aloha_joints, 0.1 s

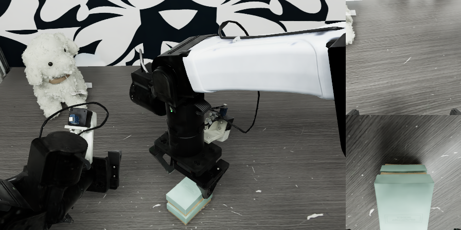R joints 51 112 90 -70 0 92, 234 -27 85, -2 -3 -100, -66 -75 3, 87. L joints -42 74 16 30 -32 -15, 292 154 91, 90 -12 -42, -14 -99 -1, 76. Camera -138 -25 570, 75 5 -66, 3 -100 -4
[-0.735, 1.284, 0.282, 0.525, -0.552, -0.265, 0.84, 0.882, 1.963, 1.579, -1.226, 0.005, 1.609, 0.96]

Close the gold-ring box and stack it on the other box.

[-0.735, 1.284, 0.282, 0.525, -0.552, -0.265, 0.84, 0.905, 1.932, 1.632, -1.294, 0.004, 1.633, 0.97]
